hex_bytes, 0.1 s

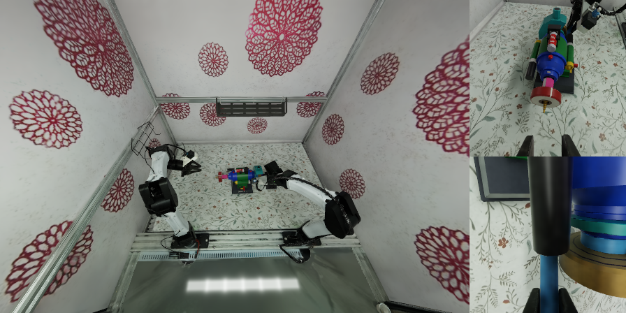R 196 773 450, -17 88 45, -4 -47 88, 14. L -206 637 454, 85 49 17, 19 1 -98, 23. Camera 878, 0 76 65, 100 0 0

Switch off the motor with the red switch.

800800800800800800FFF800800800800800800C36
